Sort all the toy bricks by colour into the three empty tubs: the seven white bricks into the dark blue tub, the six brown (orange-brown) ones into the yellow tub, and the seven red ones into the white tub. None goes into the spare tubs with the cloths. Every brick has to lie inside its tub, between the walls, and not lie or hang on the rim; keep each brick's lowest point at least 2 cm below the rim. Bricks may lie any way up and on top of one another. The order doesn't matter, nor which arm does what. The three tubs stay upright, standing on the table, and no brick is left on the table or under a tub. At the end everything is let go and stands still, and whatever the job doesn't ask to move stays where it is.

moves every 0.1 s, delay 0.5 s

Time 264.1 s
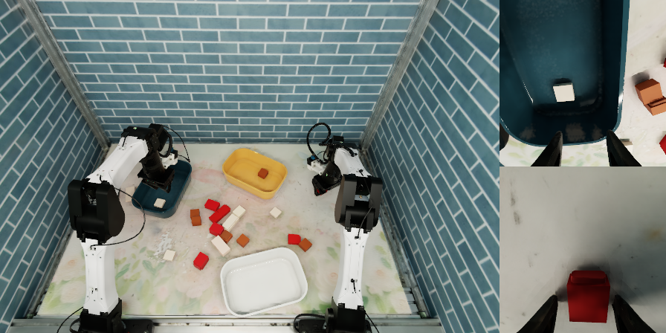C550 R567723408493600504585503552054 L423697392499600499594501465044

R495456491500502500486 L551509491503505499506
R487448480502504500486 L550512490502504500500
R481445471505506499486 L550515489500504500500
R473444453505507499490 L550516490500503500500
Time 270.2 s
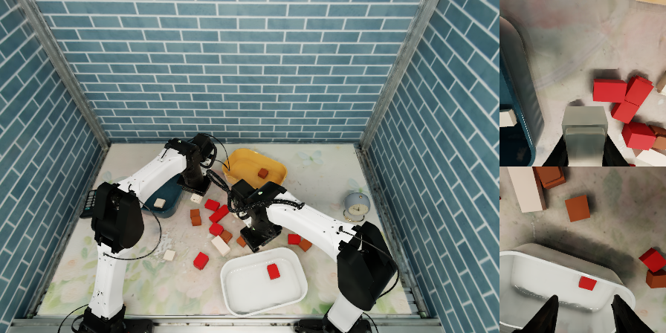C550 R502695342500600502577499563052 L450699393499599515595506468031

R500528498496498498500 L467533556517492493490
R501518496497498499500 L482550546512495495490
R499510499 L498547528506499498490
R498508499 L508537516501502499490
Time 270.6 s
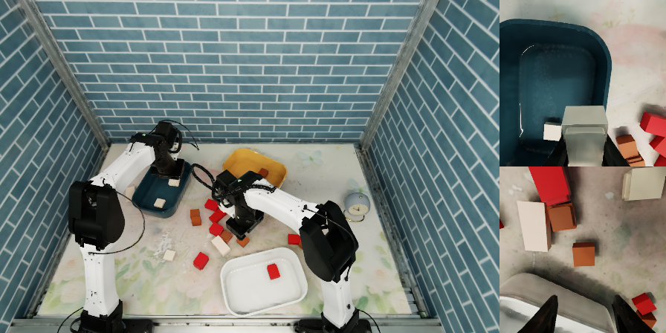C550 R492704354501600500566499575053 L427696408502595531600502490031

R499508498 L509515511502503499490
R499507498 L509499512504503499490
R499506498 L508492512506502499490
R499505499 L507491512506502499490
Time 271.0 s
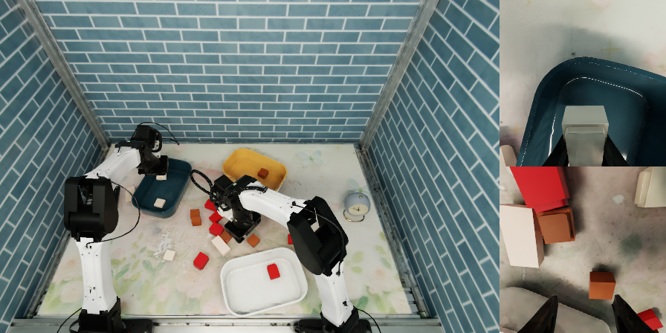C550 R492710354503600498565500576053 L412709421501591541600498503031

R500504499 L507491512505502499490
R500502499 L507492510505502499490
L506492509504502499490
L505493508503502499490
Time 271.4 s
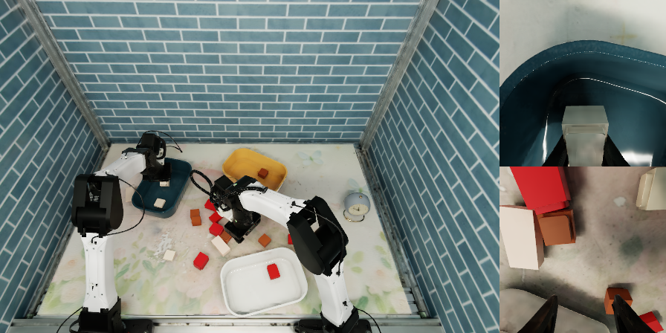C550 R491711355503600498564500577053 L412718421501593538600498503031

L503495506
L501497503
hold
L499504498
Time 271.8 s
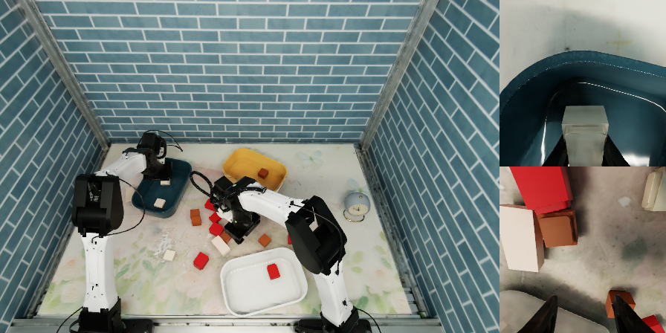C550 R491712354503600497563501577053 L413717422501592540600497502031

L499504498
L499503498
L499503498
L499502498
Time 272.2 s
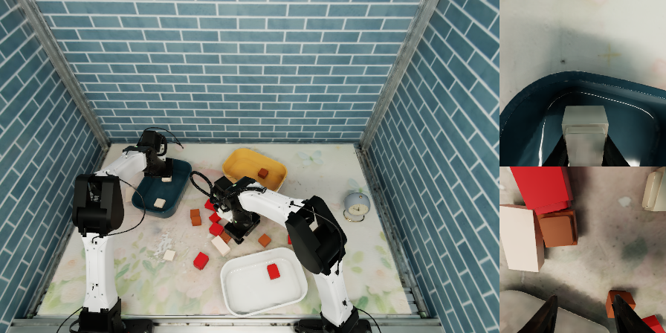C550 R491712354503600497563501577053 L414715425503590543600496502031

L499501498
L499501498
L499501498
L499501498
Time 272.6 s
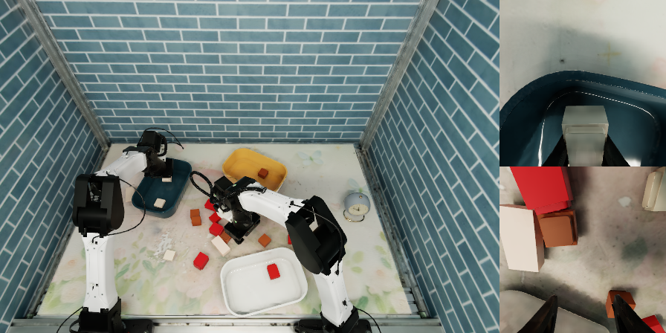C550 R491712354503600497563501577053 L414715424503591542600496501031

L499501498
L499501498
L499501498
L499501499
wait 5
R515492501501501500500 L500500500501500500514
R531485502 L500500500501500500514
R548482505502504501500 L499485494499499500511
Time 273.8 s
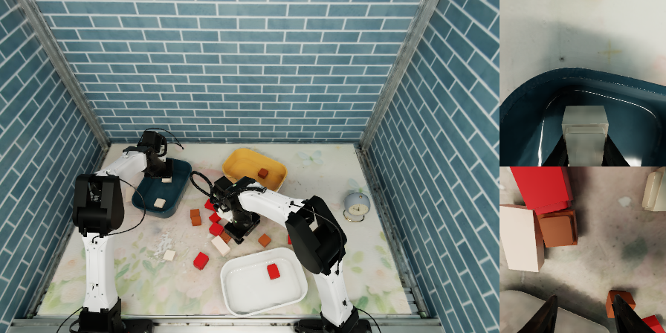C550 R491712354503600497563501577053 L414715424503591542600496501031

R555476510505505503500 L498470487498499501500
R538488506504503503500 L494456470488498502500
R518504502503500501500 L490439459481497503500
R503509499 L486430457483497503507
R497506498501497500500 L483438452485497502507
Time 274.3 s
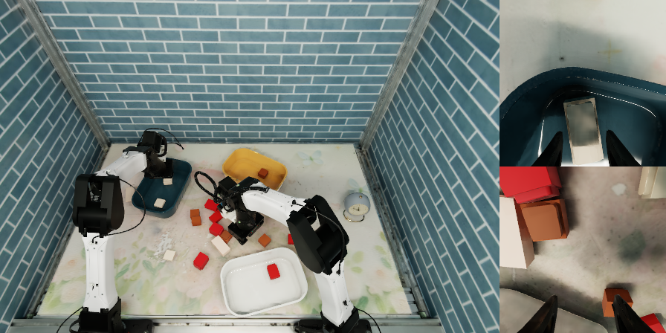C550 R497713355504600495565501576053 L414715424503591541600496501043

R497501501502497501500 L484470457488498502500
R498500501 L486488472495498501500
L492492487
L496491493
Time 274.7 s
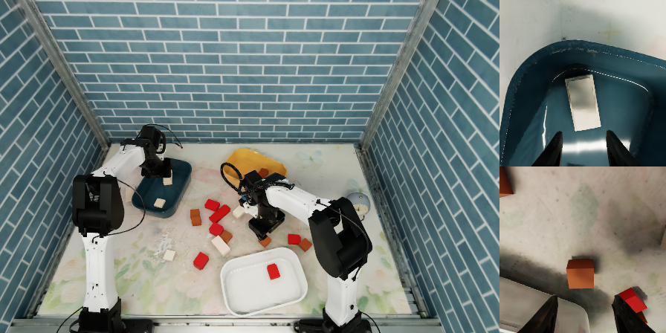C550 R510711356503600495571501571053 L414707419502595531600497501045

R499500498 L498484501505500501500
L498481503506500501500
L497481502505500501500
R500498500 L497482501505500501500
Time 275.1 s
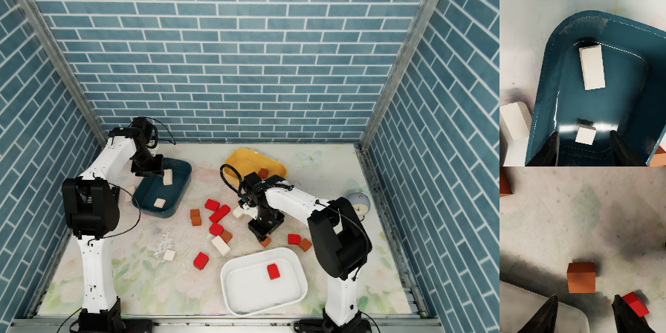C550 R510712356502600496570501571053 L410701409501598519600498503050

R500497501 L498483500504500501500
R500497501 L498488500
R500497501 L498496500
R500498501 L499502500
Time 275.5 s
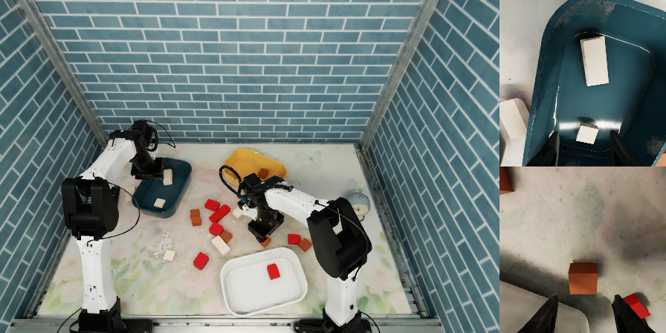C550 R509713356503600496569501573053 L410702408501598519600499503050

R500498501 L499504500
R500498501 L499504500
R500498501 L499504500
R500498501 L499504500
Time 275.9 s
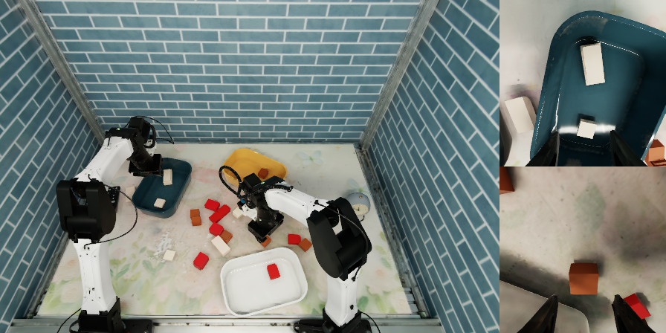C550 R509713356503600496569501573053 L410696409501597523600498503050

R500498501 L500504500
R500498501 L500503500
R499498501 L500503500
R500498501 L500503500
L500503500
L500503500
L500503500
L500503500
L500502500
hold
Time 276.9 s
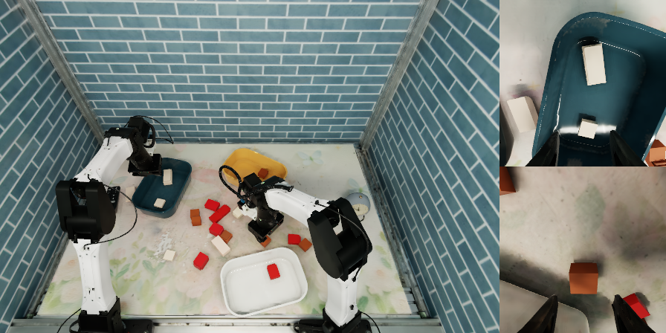C550 R509712356502600496568501573053 L409696409500597523600499503050

hold
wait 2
R496514504502500501500 L493501497500512499500
R493528508504501502500 L486502493499524497500
R497533503501501501500 L479504491499533497500
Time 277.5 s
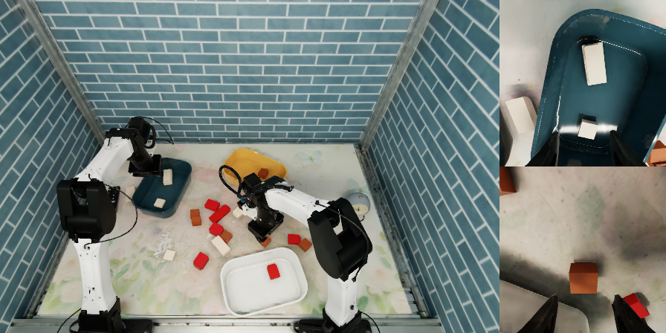C550 R509712356502600497568501573053 L409697409500597522600499503050

R502534495497501498500 L479506490498538496500
R503527494496500497500 L484507489499540496500
R503521494496500497500 L491507489500541495500
R502516495497500498500 L493506490501541495507
R502514495497501498500 L493503492503541494507
R502514494496501498500 L492502492504540493519
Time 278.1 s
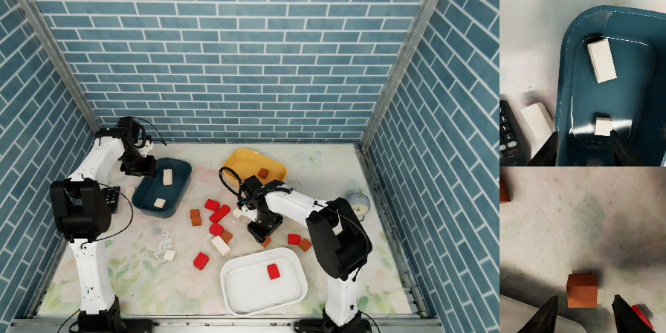C550 R508716357500600500569500573053 L402697408505597522599499485050

R503514494496501497500 L492503491505540493516
R503512494496500497463 L493503489505540492522
R502508495497500498463 L494503489506540491514
R503482497499500499480 L493503489507539491508
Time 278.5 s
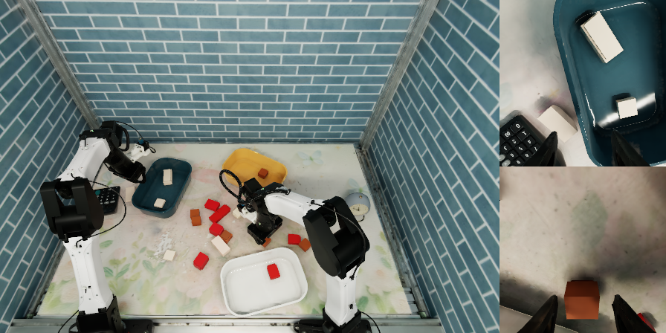C550 R508719357500600500569500573053 L395700406514597518587496452055

R506460497500499499487 L492504488508539490500
R506444510503497499487 L486510489508534491500
R504431526508495501487 L481515491508530492500
R496430557518492506490 L490523492504519493500
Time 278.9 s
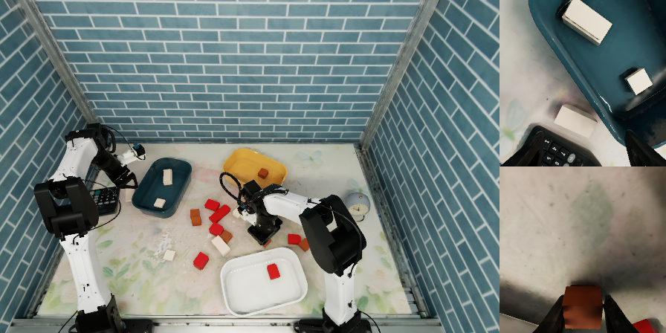C550 R509721356502600497568501573033 L388701404524596515565496424082

R494436577524491509490 L502528493499509495500
R494446589527490510490 L511519495498504495500
R492456593528489510490 L515512498499503496500
R490471595528488508490 L513505500500502496500
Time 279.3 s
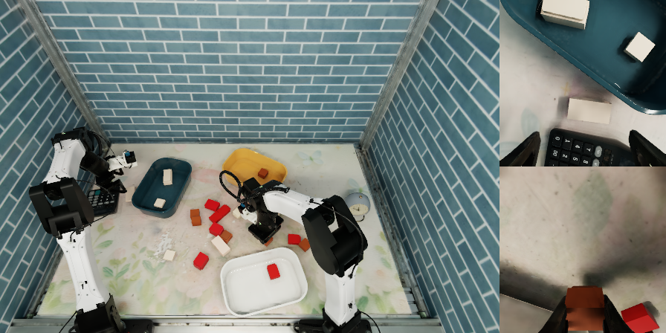C550 R509715356504600496568501574030 L380703403532594514536501407086

R488477596529488508490 L513504499499501496500
R485484598531489508490 L512502498499501496500
R483486598532490509490 L513502498499501496500
R479497593531491508490 L511502498499501496500
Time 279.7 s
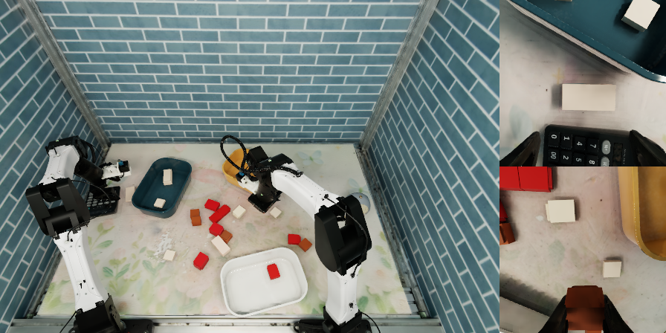C550 R507697378493598518564491576030 L375710401535593511528501404086

R476505588529492507490 L508499499500501497500
R476516573523493506490 L504497500
R477521562518495505490 L502498500
R485525541509497503490
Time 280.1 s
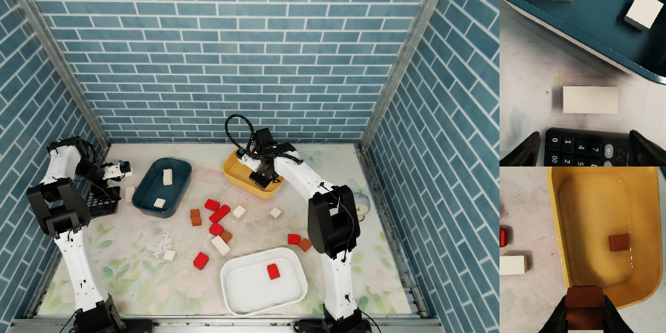C550 R505696405486591539559476577030 L376711401535593511527502404086

R491526527503498501490
R495510518502499502490
R496495514504499502490
R497491509503499502490
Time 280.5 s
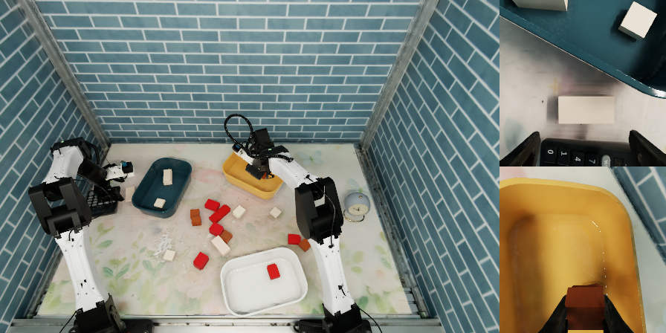C550 R500708426481583553555464575030 L379711401538592511526500404086

R498491508503499502490
R498491509503499502490
R499491509503499502490
R498491508503499502490
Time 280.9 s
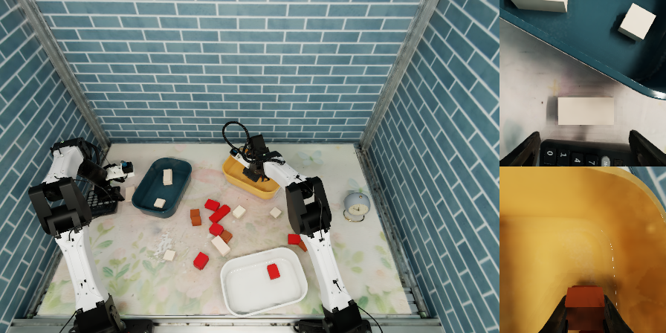C550 R498720432481582553554464576030 L379711401538592511526500404086

R499493505
R500496504
R500497503
R500497502
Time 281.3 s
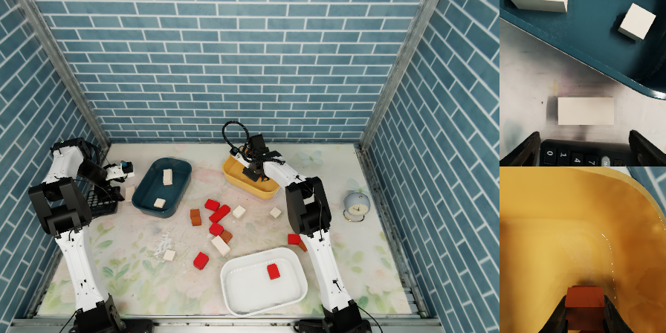C550 R498719433480582554554464576030 L379711401538592511526500404086

R500499502
R499499501
hold
hold
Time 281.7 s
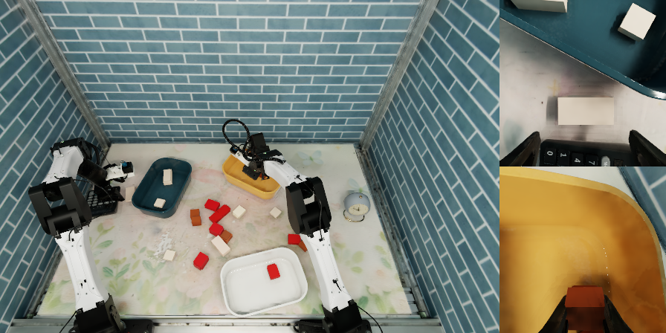C550 R497718434479581554554463576030 L379711401538592511526500403086

hold
hold
hold
hold
R500501499500500500515 L504513505502499501500
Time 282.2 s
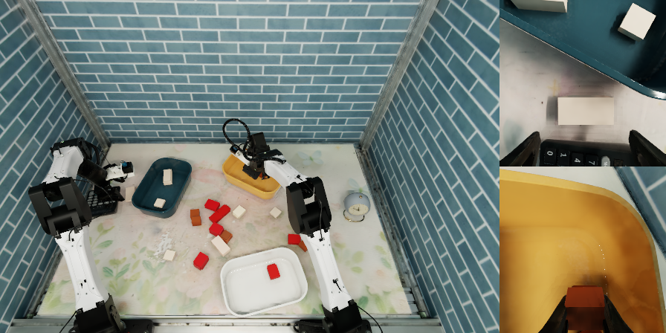C550 R497717434479581555554463575030 L379711401538592511526500403086

R500501499500500500515 L508528511504499501500
R502484490498500499511 L511530508502499501500
R505467480496499499500 L510523506501499500500
R506451465492499497500 L504511506
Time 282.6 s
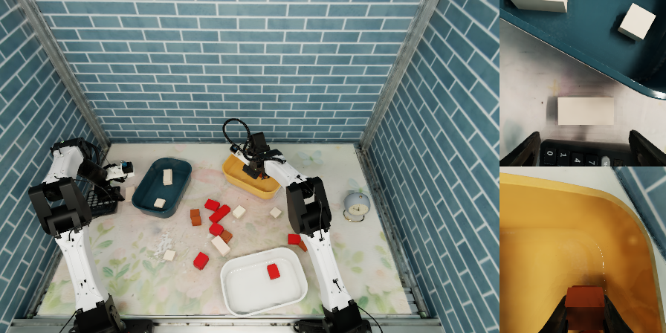C550 R497717434479580555554463575030 L379711401538592511526500403086

R506433455490500497500 L499506505
R500429447489500497500 L497503505
R495437440488500496500 L498503504
R485454434486500496500 L498502503
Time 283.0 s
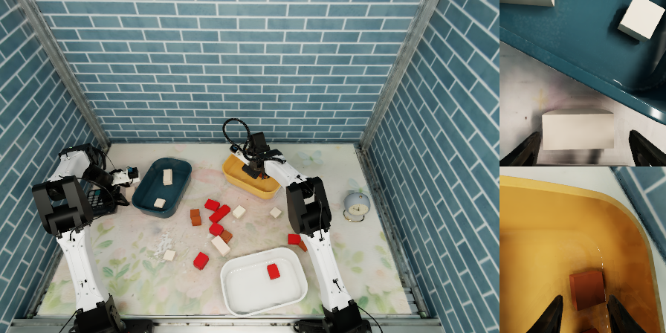C550 R497717434479581555554463575044 L382719400539592509525499403086

R482468430484500495500 L499502501
R479482430482501495500 L499502500500499500462
R479489432482501495500 L500502500500500500462
R478495434482501495508 L496480498502500500480
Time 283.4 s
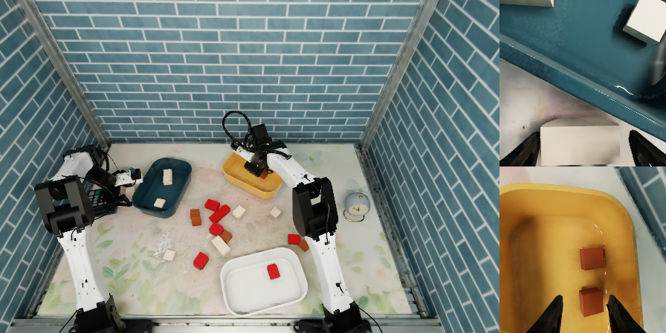C550 R499704424481586547553468579044 L383720401539592510525500403086

R477497434482501495508 L492458496505501501486
R477498435483502495507 L496433490505503501486
R476501435483502495500 L499411486505506501486
R475503438485502497500 L512401490507507501490
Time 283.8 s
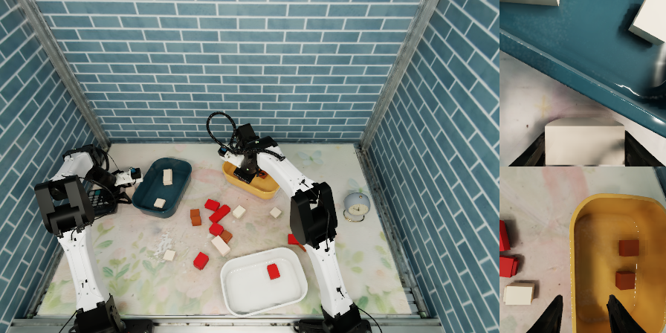C550 R490698406482593533548479585044 L383720402538592511526501403066

R473504441487502498500 L527405490506507501490
R472511448491502499500 L550445498505508500490
R474518451493501499500 L570481508504510499490
R488524465494501497500 L582519511500512498490
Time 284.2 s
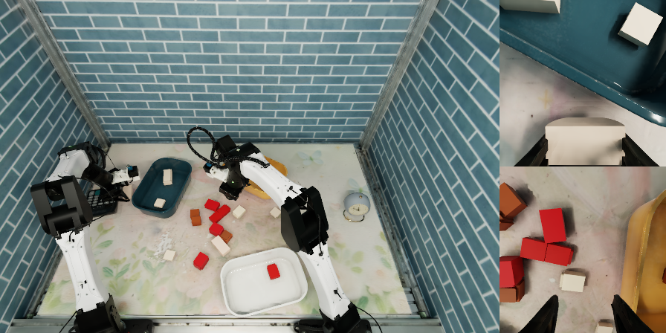C550 R480700388487598517545490589053 L382712401538592512526502403063

R499523480496502496500 L581540515498512498490
R505512493498502498500 L568549515499510499490
R508506498499503498500 L558553515500509500490
R508503498498502498500 L538563511497507500490
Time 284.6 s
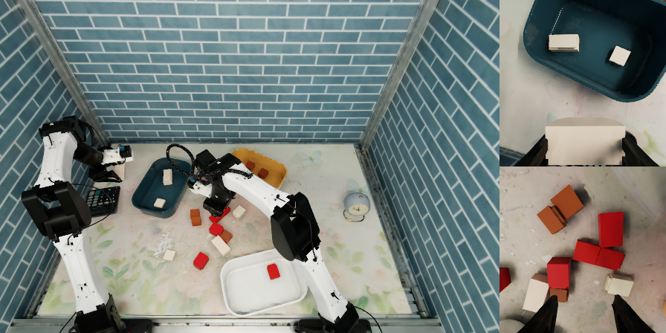C550 R469703372488599508544498590053 L388687402536591520520513403063

R508500497498502498500 L523569507495506501490
R508500496498502497500 L508557503493503501490
R508500495498502497500 L499542499493501501490
R507500495498502497500 L497523499496501501490
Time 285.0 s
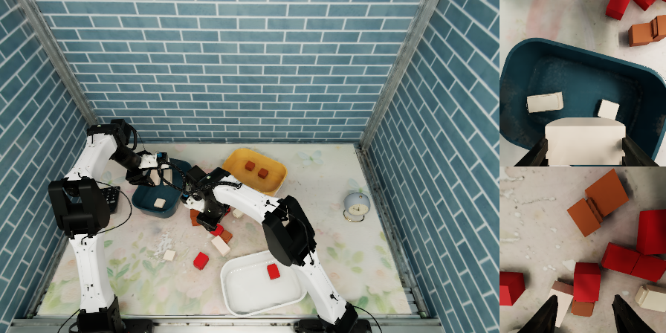C550 R466710365489599504542500591053 L415696403540591510505509401063

R507500496498501498500 L497511500
R506500496 L497507501
R504499498 L497507501
R502497499 L497507501
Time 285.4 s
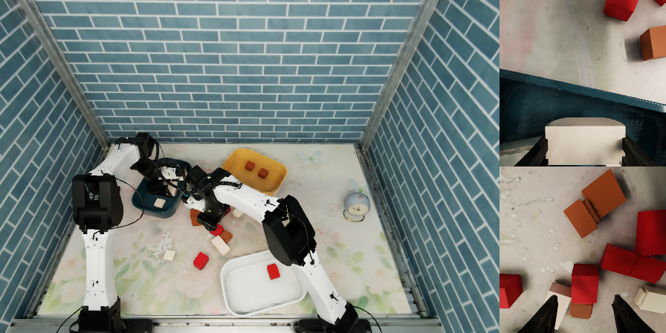C550 R466710365489599505543500590053 L424714403540591502498503400063

R500495501 L497507501
R499496501 L497507501
R499496501 L498506501
R499496501 L498503502
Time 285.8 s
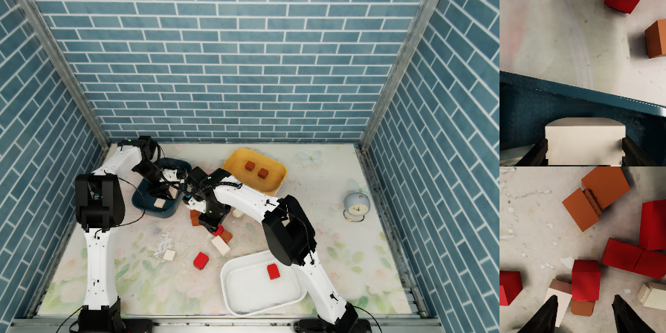C550 R468711364491600503544501590053 L424717403540592500498501400063

R499496501 L498500503
R499496501 L499498502
R499496501
R499497501
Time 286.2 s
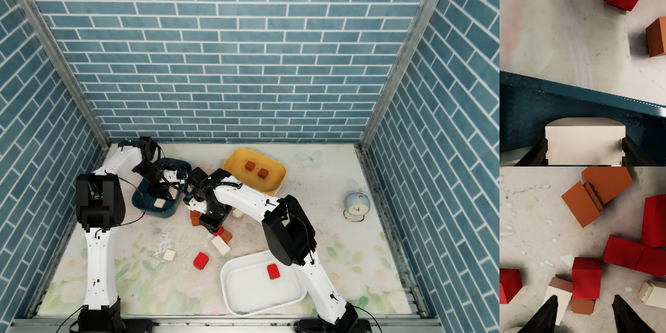C550 R468711364492600502544502590053 L424718403540592499498500400063

hold
hold
hold
hold
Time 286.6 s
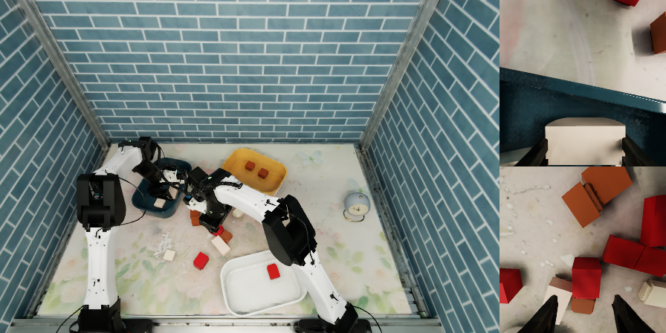C550 R468711364492600502544501590053 L424718403540592500498501400063

R496512504502500501500 L500500499499500500514
R492523507503500502500 L500499499499500500514
R495527505501500501500 L500499499499500500512
R497525502500500499500
R498520501
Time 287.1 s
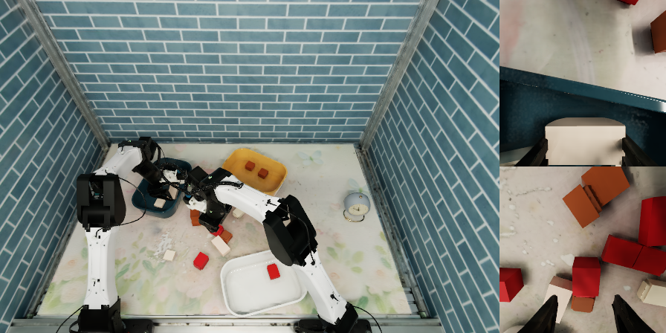C550 R468710364491600503544501590053 L424719403540592500498501400063

R499518500
R500518499498500497500 L499478496498497501500
R501518499498500497500 L498456493497495503500
R501518499498500497500 L499442488494487506500
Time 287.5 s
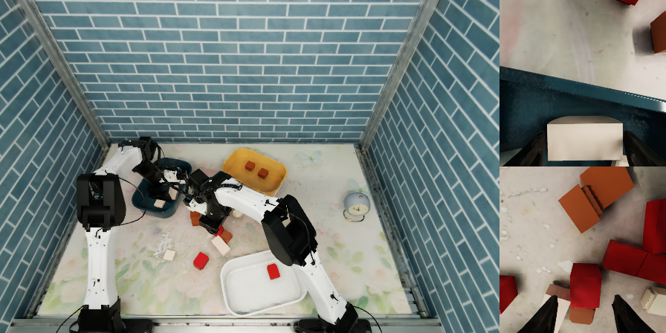C550 R467714365490599504544501590053 L424718403540592500498501400076

R501518499498500497500 L500436483492480508500
R501517499498500497463 L502444474490473509500
R501513499498500498463 L505451471491469510500
R504481496499500499479 L508462467494466510500
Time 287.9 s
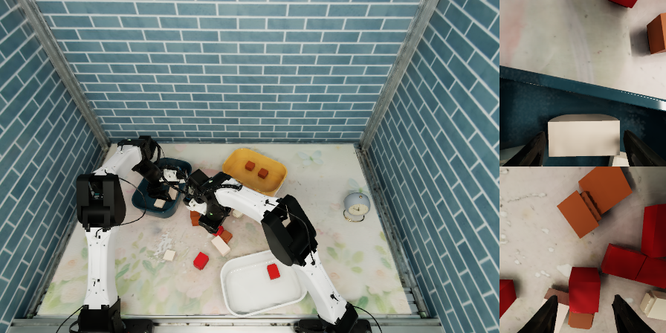C550 R467714365489599505544500590053 L423716403539592499498500400076

R508454493499499499487 L508472464495465510500
R515433486499498498487 L506482463497464510495
R521416480499497498487 L505485467500463510495
R525420472504496503490 L505490467501462509489
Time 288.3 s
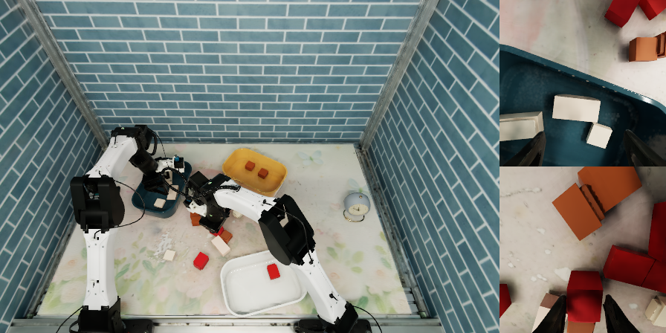C550 R467717365490599504544501590034 L422702401532595498516493402076

R527427467508494507490 L506493467502462509492
R540446453510493508490 L506496466503461509487
R544462446510492509490 L506499466504461509491
R546479441510493509490 L505503464505461509494
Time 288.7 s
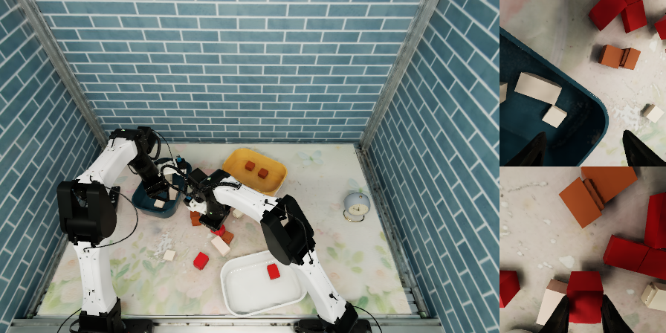C550 R469711364493600501544502590030 L425696386522597496546486412073

R545487444511493509490 L505505463505461509500
R534506453512494511490 L506509462506463508500
R525522461512494513490 L507511463507465507500
R507542479510495512490 L508518465508472505500
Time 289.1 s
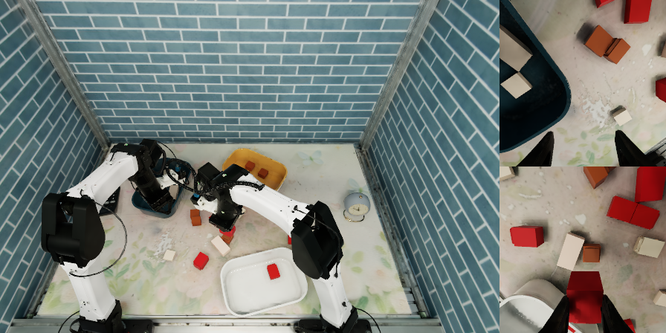C550 R481694352491599504541500591030 L427696372512599496573488433058

R492552495509496511490 L509523469508477503500
R486542505506498507490 L505526479505486502500
R489530505502499503490 L501527488501493501500
R489509506503499503490 L500517500502496500500
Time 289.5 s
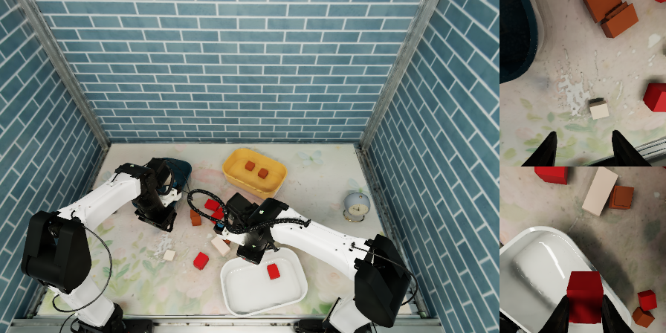C550 R499696331486599509535497593030 L429700356502600496591496459054

R491499505503499504490 L500510504503498499500
R493497504503499504490 L500505504504498500500
R493497504503499504490 L500503503504498500500
R494497504503499503490 L499502501503498500500
